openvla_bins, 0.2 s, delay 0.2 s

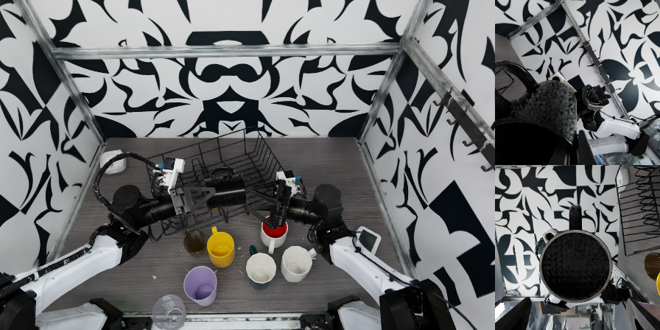R 18 92 718, -97 -20 16, 0 64 77, 96. L -92 68 691, 94 -30 14, 9 -15 -98, 7. Camera 889, 0 -63 -78

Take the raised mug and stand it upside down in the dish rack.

117 129 125 127 127 123 255 128 128 128 128 128 128 0
